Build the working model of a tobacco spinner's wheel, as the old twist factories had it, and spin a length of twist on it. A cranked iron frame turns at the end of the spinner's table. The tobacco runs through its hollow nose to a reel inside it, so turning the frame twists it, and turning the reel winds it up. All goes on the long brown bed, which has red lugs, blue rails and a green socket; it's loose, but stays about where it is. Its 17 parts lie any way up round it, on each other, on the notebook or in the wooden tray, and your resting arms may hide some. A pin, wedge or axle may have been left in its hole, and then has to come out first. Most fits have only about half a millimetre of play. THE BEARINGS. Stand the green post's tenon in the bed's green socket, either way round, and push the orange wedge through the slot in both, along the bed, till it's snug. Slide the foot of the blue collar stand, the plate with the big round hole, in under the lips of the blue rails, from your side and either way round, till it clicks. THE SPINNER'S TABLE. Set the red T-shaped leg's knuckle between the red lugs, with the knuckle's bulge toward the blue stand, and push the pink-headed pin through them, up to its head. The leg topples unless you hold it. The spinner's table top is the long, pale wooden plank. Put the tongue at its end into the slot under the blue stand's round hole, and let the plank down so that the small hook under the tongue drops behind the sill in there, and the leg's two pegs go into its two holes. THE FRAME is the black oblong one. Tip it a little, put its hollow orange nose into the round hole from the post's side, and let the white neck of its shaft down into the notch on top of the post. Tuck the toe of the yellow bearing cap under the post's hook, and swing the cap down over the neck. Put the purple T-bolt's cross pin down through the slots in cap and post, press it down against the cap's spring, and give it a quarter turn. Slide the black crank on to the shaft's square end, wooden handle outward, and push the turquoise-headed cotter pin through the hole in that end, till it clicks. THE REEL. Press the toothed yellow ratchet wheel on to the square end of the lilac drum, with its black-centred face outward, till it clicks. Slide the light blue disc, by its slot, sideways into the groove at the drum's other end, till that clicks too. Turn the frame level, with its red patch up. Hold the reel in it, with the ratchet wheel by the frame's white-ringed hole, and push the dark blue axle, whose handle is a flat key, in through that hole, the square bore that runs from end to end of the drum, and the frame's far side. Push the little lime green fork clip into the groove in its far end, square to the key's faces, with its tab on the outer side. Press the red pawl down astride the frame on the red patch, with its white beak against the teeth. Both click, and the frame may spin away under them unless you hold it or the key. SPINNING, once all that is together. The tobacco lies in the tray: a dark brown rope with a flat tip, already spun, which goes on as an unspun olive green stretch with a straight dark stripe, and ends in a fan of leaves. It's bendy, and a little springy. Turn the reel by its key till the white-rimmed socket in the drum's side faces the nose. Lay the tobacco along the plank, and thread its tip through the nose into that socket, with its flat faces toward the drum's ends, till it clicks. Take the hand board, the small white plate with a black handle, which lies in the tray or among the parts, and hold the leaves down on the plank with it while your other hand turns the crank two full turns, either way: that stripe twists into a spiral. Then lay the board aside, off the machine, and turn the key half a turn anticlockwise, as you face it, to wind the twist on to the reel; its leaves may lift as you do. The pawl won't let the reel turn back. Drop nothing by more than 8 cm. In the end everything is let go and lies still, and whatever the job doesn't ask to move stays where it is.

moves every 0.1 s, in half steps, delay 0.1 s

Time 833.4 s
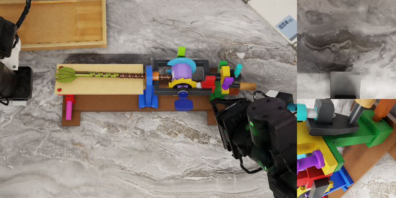C569 R539682315465563569536577447036 L434700333500597524600500502021

R505496502530548493500 L499514494
R504496500535548498500 L499510494
R503494501537548501500 L500506496
R504490500539548507500 L501504497
R503484501542548512500 L501502497
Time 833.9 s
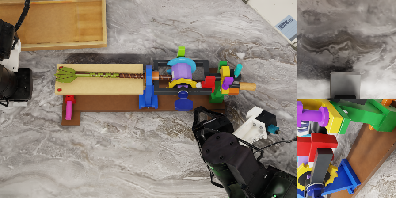C569 R531683312477552582533584456036 L434702332501597524600499501021

R502480499543546518500
R504480498542544521500
R514478502532536519500
R518478500531534520500
R517478498528530519500
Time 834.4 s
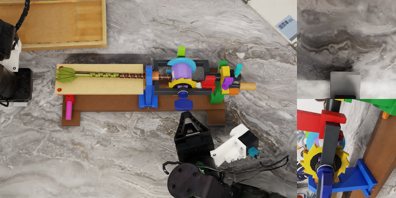C569 R525682310486533593520593470036 L434702332501597524600499501021

R512490494524526517500
R518492495520524512500
R520490494518522513500
R517492494517520511500
R513496491517520511500
